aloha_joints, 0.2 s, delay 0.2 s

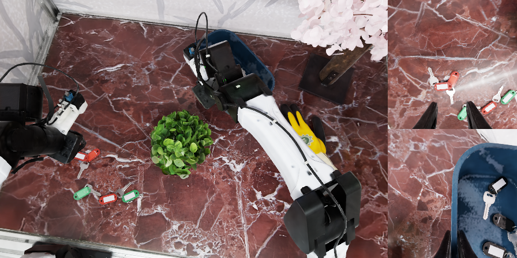R joints 35 135 119 -40 1 -15, 498 25 104, 48 30 -82, 70 -70 15, 5. L joints 9 80 60 -56 7 24, 286 324 129, 26 -8 -96, -29 -96 0, 34. Camera 158 15 766, 30 4 -95, 14 -99 1
[0.159, 1.398, 1.055, -0.974, 0.119, 0.422, 0.39, 0.603, 2.363, 2.085, -0.697, 0.014, -0.259, 0.06]

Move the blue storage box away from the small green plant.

[0.159, 1.398, 1.055, -0.974, 0.119, 0.422, 0.39, 0.552, 2.139, 1.788, -0.631, 0.020, -0.255, 0.00]
